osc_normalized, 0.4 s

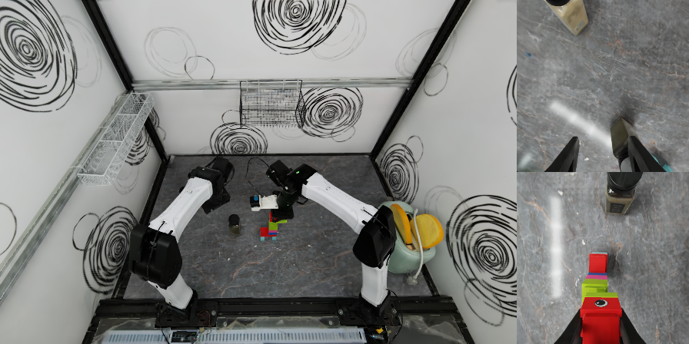R 284 3 159, -3 30 -95, 100 3 -2, 31. L 333 234 160, 24 18 -95, 58 -81 0, 49. Camera -125 65 894, 65 0 -76, -1 -100 0

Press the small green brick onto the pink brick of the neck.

[-0.025, 0.007, -0.019, -0.011, -0.013, -0.013, 1.00, 0.000, 0.000, 0.000, 0.000, 0.000, 0.000, -0.06]
